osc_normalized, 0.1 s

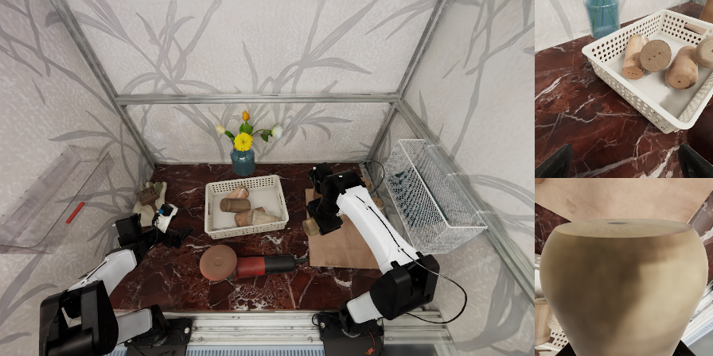R 262 -221 211, 8 7 -99, -93 -36 -10, 58. L 329 274 127, 69 -55 -48, -62 -79 1, 95. Camera -91 -45 878, 64 -1 -76, -4 -100 -1

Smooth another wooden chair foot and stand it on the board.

[0.009, -0.072, -0.034, -0.092, -0.036, -0.014, 0.61, 0.000, 0.000, 0.000, 0.000, 0.000, 0.000, -1.00]
